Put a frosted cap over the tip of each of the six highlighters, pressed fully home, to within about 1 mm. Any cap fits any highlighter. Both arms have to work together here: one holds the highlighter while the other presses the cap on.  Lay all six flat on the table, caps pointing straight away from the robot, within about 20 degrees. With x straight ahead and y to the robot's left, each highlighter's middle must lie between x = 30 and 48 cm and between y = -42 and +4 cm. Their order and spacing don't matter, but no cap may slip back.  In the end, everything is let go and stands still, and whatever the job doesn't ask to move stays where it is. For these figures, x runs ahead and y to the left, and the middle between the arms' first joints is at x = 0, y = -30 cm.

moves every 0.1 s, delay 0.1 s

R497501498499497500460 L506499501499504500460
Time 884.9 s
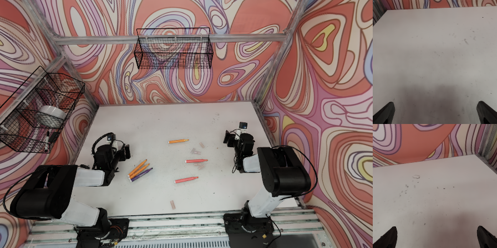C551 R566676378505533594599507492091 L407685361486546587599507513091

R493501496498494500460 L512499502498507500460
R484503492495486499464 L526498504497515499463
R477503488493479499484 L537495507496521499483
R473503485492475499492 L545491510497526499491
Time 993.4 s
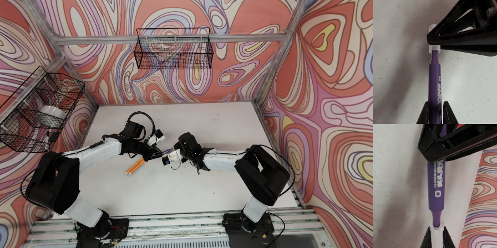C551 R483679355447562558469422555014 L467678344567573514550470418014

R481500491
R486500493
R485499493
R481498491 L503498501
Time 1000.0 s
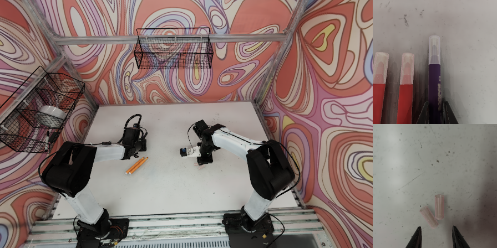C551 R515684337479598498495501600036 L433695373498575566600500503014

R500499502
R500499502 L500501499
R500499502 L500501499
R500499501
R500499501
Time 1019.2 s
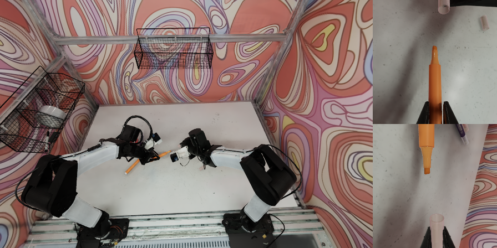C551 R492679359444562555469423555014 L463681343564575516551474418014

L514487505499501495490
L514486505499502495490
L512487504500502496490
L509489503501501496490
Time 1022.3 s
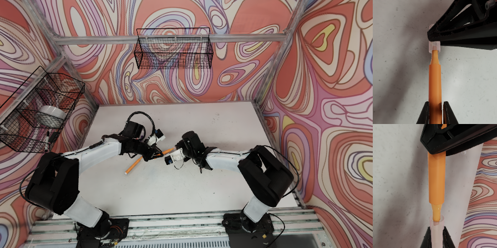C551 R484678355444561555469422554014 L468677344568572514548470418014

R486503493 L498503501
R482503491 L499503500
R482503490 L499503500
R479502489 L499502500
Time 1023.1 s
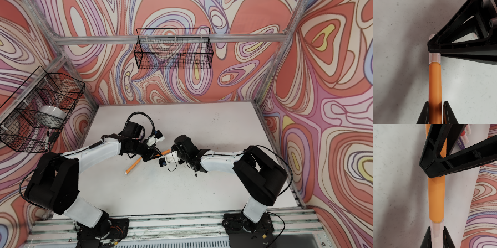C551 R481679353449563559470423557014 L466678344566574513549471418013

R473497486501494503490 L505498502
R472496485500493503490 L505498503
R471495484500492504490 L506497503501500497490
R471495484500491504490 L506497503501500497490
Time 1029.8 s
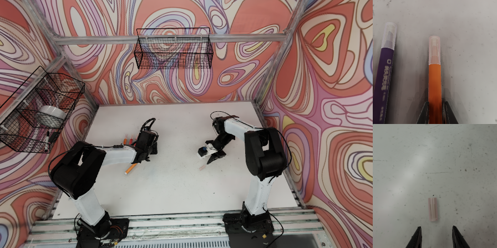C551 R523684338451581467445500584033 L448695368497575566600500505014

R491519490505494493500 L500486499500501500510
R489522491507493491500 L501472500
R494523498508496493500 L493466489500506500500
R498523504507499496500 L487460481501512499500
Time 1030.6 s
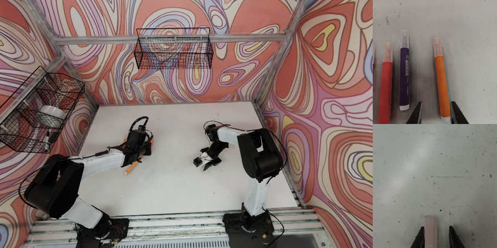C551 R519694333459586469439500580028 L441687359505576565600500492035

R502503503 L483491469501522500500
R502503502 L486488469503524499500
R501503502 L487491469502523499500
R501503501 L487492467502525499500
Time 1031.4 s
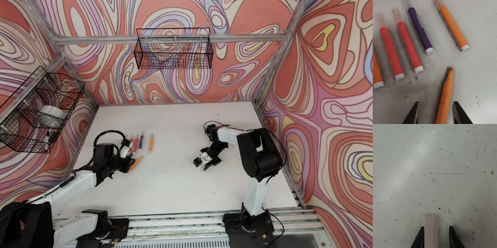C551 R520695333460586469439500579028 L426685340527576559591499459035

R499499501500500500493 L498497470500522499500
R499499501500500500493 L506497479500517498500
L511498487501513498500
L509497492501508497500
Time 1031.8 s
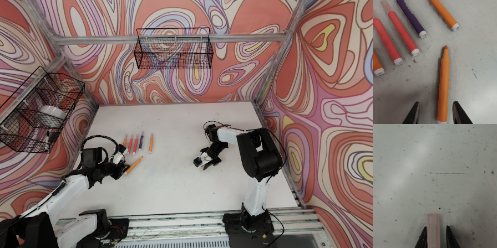C551 R520695334460586469439500579022 L423685334535577554585499447035

L507496495501506498500
L506495496501504498500
R500500500500500500479 L504495498502503498500
R500500499500500500479 L503496500
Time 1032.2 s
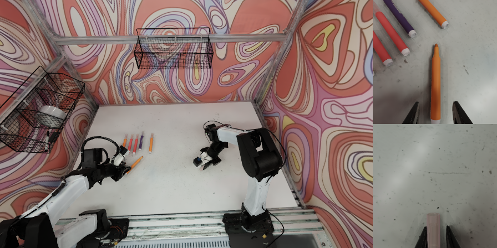C551 R519695334460586469439500579014 L425685332538576552582498443035

R500500499500500500488 L501498500
R500500499500500500488
R500500499500500500488
hold
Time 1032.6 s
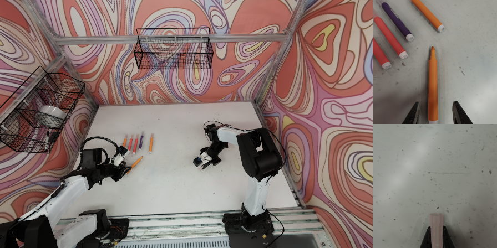C551 R519695334460586469439500580014 L425684332540575553581498442035

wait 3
R500486499
R500475499
R500473500
R500468501
R500470499
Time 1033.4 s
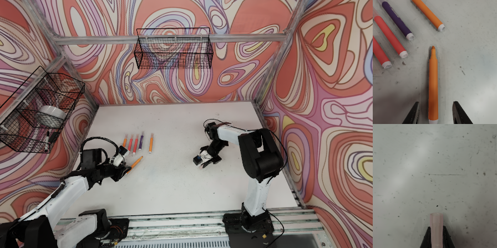C551 R519690335460586469439500580014 L425684332539575553582498442035

R501472497
R501475497
R501478497
R501482498
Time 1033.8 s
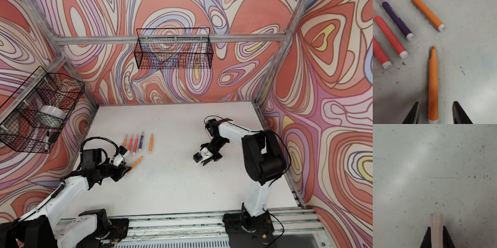C551 R519685334460586469439501580014 L425684332539575553582498442035

R500485498
R500484499
R500483500
R500481500
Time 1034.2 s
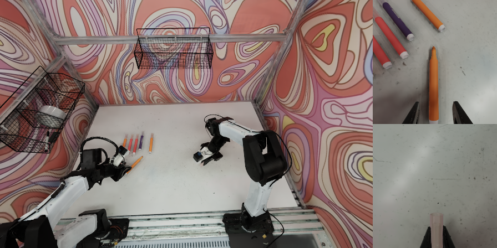C551 R519683334460586468439502580014 L425684332539575553582498442035

R500480500
R500483499
R500487499
R500490499
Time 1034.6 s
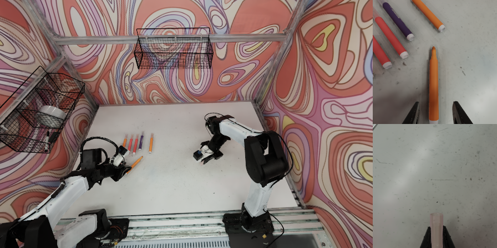C551 R519681334460586468439501580014 L425684332539575553582498442035

R500490499
R500490500
R500491500
R500492501
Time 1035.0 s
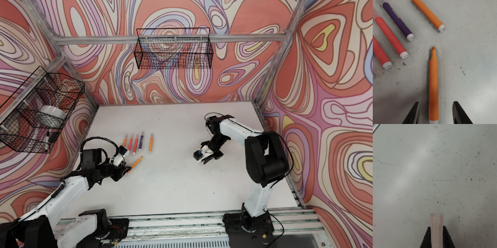C551 R520680334460586468439501580014 L425684332539575553582498442035

R500495500
R500498500
hold
hold
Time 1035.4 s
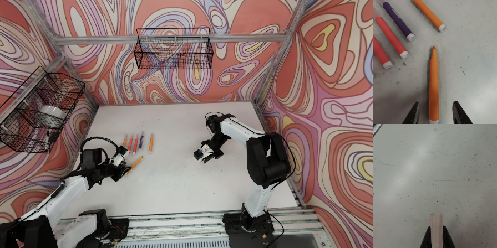C551 R520678334460586469439500580014 L425684332539575553582498442035

hold
R495500506504501503490 L503505504499500500492
R490500512508502506490 L506511508499500500492
R483500521515503511490 L508519511499500500495
R478501527519504515490 L509524512
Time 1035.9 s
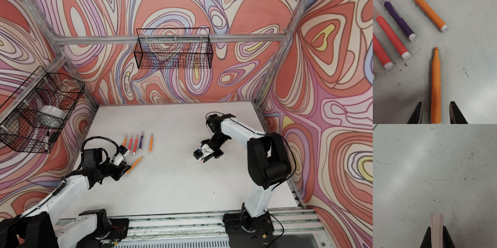C551 R519678336458587475440494580014 L426687334539576552582498443028

R475501531522504518490 L507525510
R473500536523504519490 L504523510
R471499539525504520490 L502513508504500500500
R470497540526504521490 L502504508504501500500
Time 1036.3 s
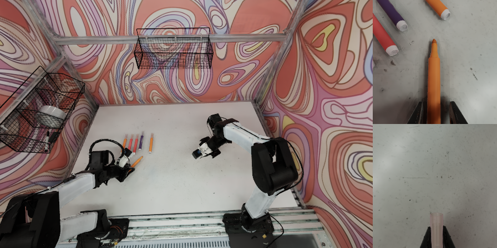C551 R514679344446584494446471579014 L427695335538576552582497443028

R467496539527504521490 L502501504
R464493539528503521490 L502501502
R458490536529503521490 L503502501
R454487536530503521490 L503503500
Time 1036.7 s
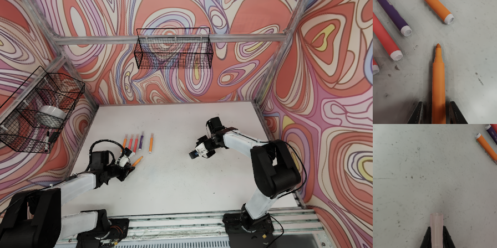C551 R506682351434574513455448572014 L427695336538575554582499443028

R454485531528503519490 L502502500
R456484528526503517490 L502501500
R471488523519503512490 L502501499499500500493
R484494518512504508490 L502501499499500500493
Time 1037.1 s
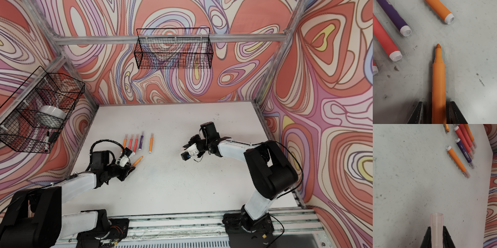C551 R493679355424559527464428559014 L427695336539575554582499443025

R495497514508503505490
R497500510505502504490
R498504506503502503490
R499506504502501502490
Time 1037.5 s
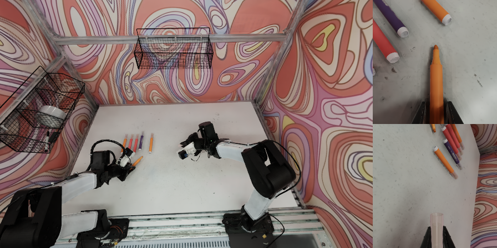C551 R492677358423555532468424556014 L427695336539575553581499442021

R499505503 L499501499499500500478
R499500504503501501490 L499500499499500500478
R499497504503501501490 L499501499499500500487
R499498502 L499501499499500500487
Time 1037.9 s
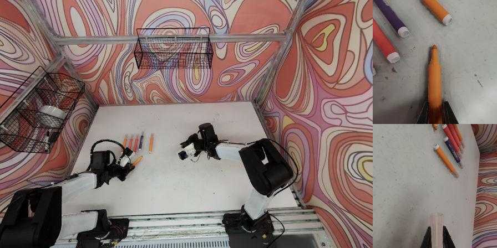C551 R492678358423555533469423556014 L427695336539575553582499442014

R500499501 L500500499499500500487
hold
hold
hold
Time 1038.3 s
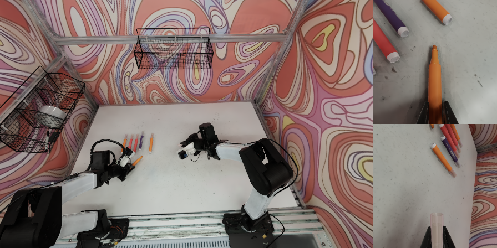C551 R492678359423553534470422555014 L427695336539575553582498442014

hold
L500486499
L500472500
L503461501501501500490
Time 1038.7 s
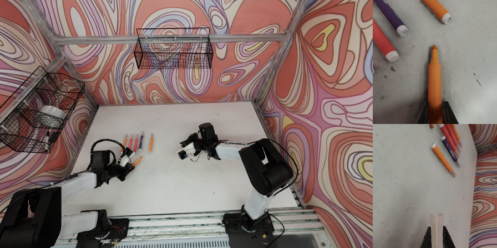C551 R492678359423553534470422555014 L427694335539577551582497442014

L506454504503502500490
L514469503501504500490
L521485501500506500490
L531496503499509500490
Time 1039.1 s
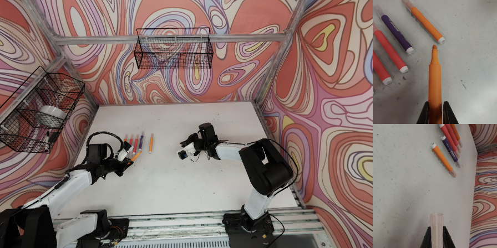C551 R492678359423554534470422555014 L431683337541576551579498439014

L537497508501511499490
L539493514503511499490
L541489518506510499490
L543487521507511498490
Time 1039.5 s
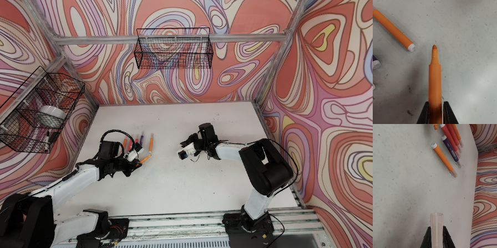C551 R492678359423554534470422555014 L443685336547579539570494429014

L542487522508510498490
L539484522508509497490
L536482520508508497490
L532481519507507497490
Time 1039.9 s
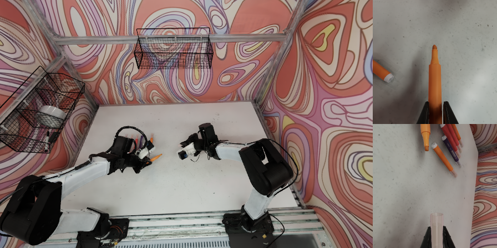C551 R492678359423554534470422555014 L455684339551579534560495420014

L528482517507506497490
L523484514506505497490
L517488511505504497490
L514488510504503498490
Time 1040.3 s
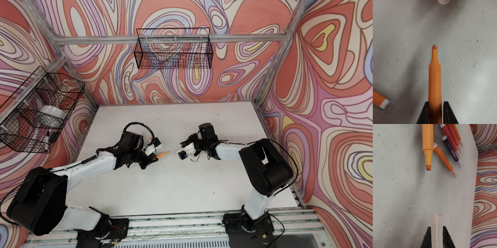C551 R492678359423554534470422555014 L461682342554578532555496417014

L513489509504503498490
L514488508504504498490
L514488507504504498490
L514489507504504498490
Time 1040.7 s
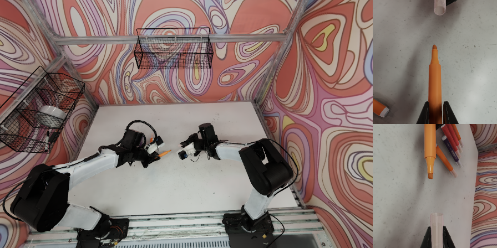C551 R492678359423554534470422555014 L464681343555578531554496416014

L514489507504504498490
L511490506504503498490
L508491506504502497490
L506492505504502497490
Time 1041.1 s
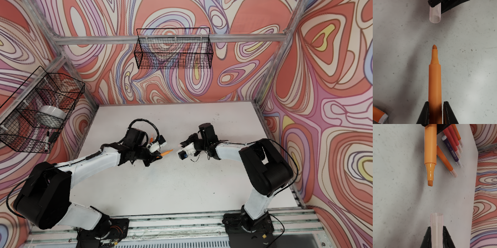C551 R492678359423554534470422555014 L466680343555578530552496415014

L506492506504502497490
L506492506504502497490
L506492506504502497490
L506492506504502497490
L505492506504501498490
L504494505503501498490
L503496503
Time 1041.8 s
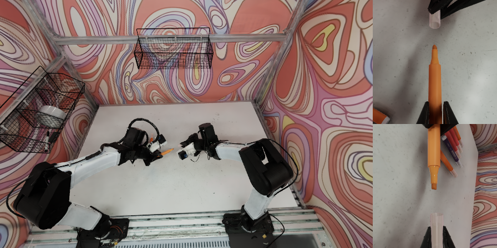C551 R492678359423554534470422555014 L467678344557576532551498414014

L502498501
hold
hold
hold
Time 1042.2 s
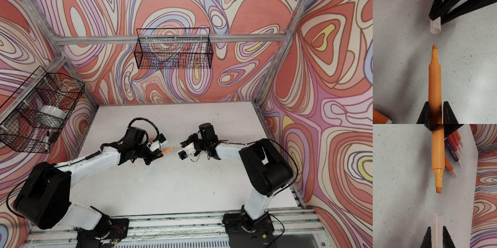C551 R492678359423554534470422555014 L467678345557575532551498414014

R498500499
R496500498
R493500496
R490500495
R490499495
R490499496
R491499496
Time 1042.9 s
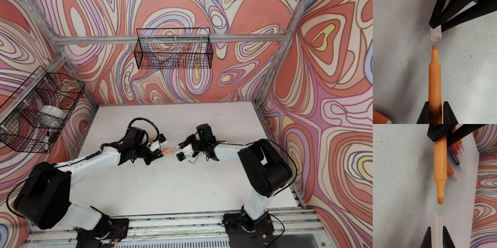C551 R489678357423555533468422554014 L467678345557575532551498414014

R490499496
R489500494
R488501493
R488501493
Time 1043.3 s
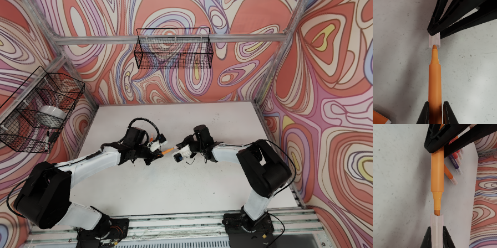C551 R486678355423554533468422554014 L467678344557576532550498414014

R487501494
R484501492
R480501490
R478501489
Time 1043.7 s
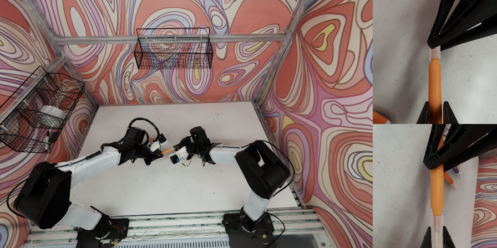C551 R482678353423555534469423555014 L467678344557576531550498414014

R478501489
R476500488
R478498489501497503490 L503497501
R477496489501496503490 L504496503
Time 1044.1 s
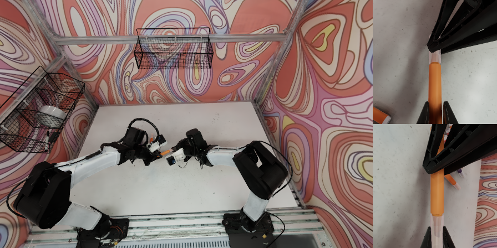C551 R480680352426557536470424557014 L466679343555578530550498414013

R476494488502495504490 L506494504502500497490
R474494487502495504490 L506494504502500497490
R472493486502494504490 L507494504503500497490
R472493486502494504490 L507493505503500496490
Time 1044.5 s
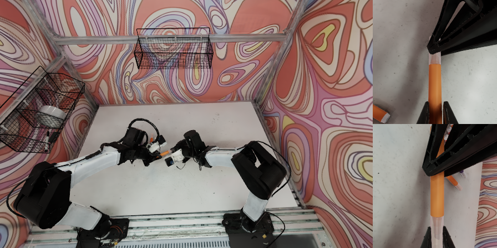C551 R479680351428558538470424558014 L465680343554579529551497414013

R472491486502493505490 L508492505504500496490
R473490487502492505490 L509491506504500495490
R474490487502491505490 L510491506504501495490
R474489487502491506490 L510491506504501495490
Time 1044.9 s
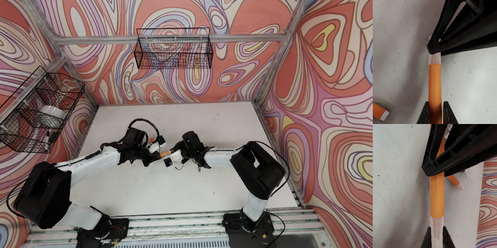C551 R478681351429558539470425559014 L464680343553580529551497414013

R474489487502491506490 L510490506504501495490
R474489487502491506490 L510490507505501495490
R474489487502491506490 L510490507505501495490
R474489487502491506490 L510490507505501495490
R474489487502491505490 L510490507505501494490
R488488494502491505490 L511490507505501494490
R501488501502491506490 L511490507505501494490
R505489503502491506490 L511490507505501494490
R506490503502492505518 L510491506504501495490
R507492501500493504518 L507493504504502496490
R507493497499494503515 L505495501503502498490
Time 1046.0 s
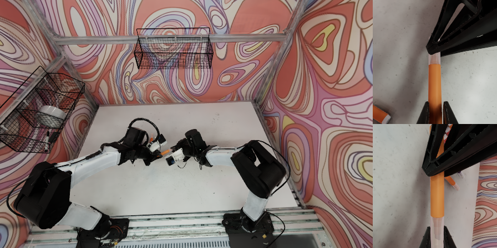C551 R480679353425555536470422555030 L467678345557575532551498414013

R508491494499496502500
R513486490500497502500 L494507502498494502490
R519482487 L490511507498488502490
R522484489497500500506 L487515513498479502490
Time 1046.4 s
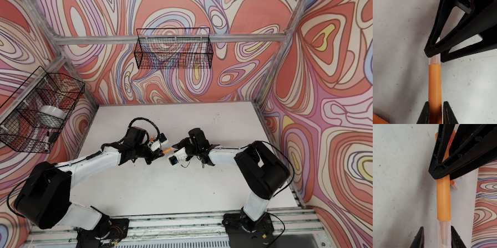C551 R484676352424554535470422554030 L469677346559573534551499414014

R522490491493503498506 L484521518497472503490
R529494492487507496500 L483523520496469503490
R538494492482511494500 L482524523496467503490
R545492493478515494500 L480520524497465503490
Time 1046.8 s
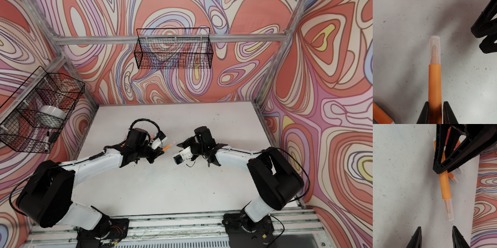C551 R492674350428560535470427562036 L467680351550574546569498428014

R546489494477517494500 L478516523497465503490
R546489493476518495500 L478512523497464503490
R548492491474518495500 L477510524498464503490
R541494490477516496500 L478506526499464503490
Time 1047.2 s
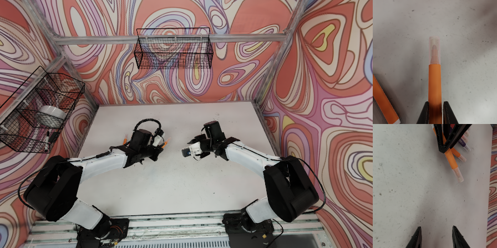C551 R506670351437570534478443579036 L464683356535575556586497450014

R532495489480513497500 L478503527500464502490
R518497489487508498500 L477507526500463503490
R509497492492504499500 L476513524499463503490
R504495495496503500500 L476522518498467504490
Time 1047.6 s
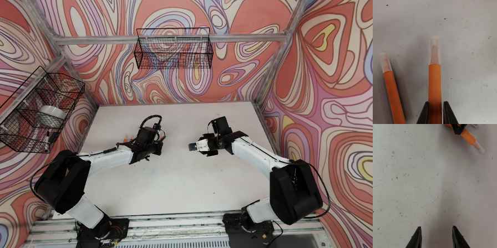C551 R513670349443577528484456588036 L462683365518574565597496477014

R503493499498502501500 L476525512497473504490
R502491501 L477523507498478505490
R502490502 L481517506499482504490
R501491502 L484513505500487504490
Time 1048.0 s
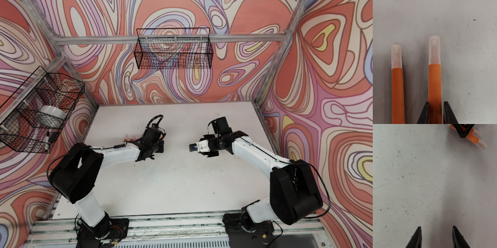C551 R514670348444578527484458589036 L459690367506576565600497495014

R501494501 L487512504500490504490
L488512502500492504490
L488513501500493505490
L488513501500494505490
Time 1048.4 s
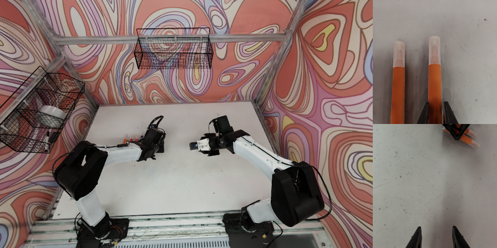C551 R514668348444578528486457589036 L459692368504576565600496499014

L488514500500494505490
L488513499500494505490
L487512498499494505490
L487511496499495505490
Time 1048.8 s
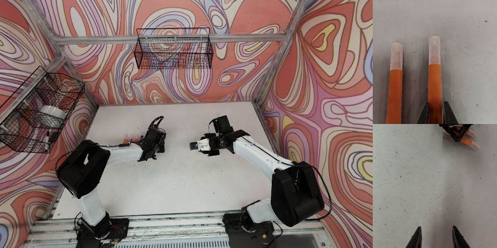C551 R514668348444578528486457589036 L459693369504575566600495499014

L486511496498495506490
L486511495498495506490
L485512495498495506490
L487511495498495506490
